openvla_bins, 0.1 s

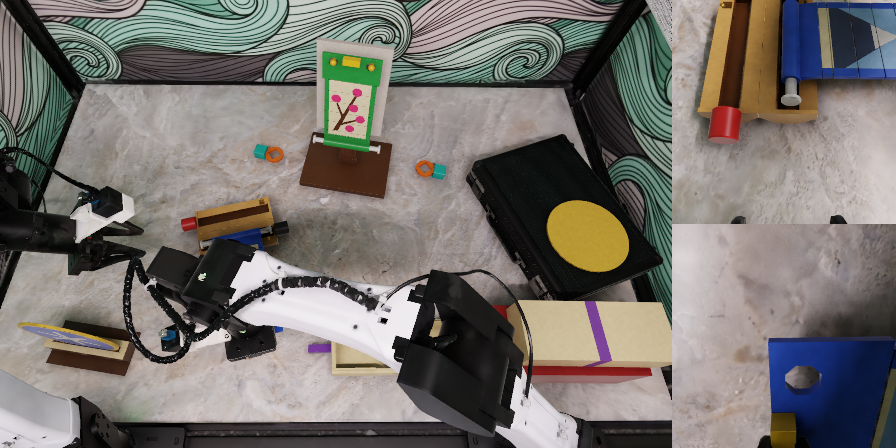R -127 168 650, -3 46 89, -26 -86 44, 9. L -325 30 682, 70 13 70, 28 85 -44, 39. Camera 708, 1 -47 -88

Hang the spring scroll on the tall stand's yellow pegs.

128 129 131 128 128 128 0 128 128 128 128 128 128 108
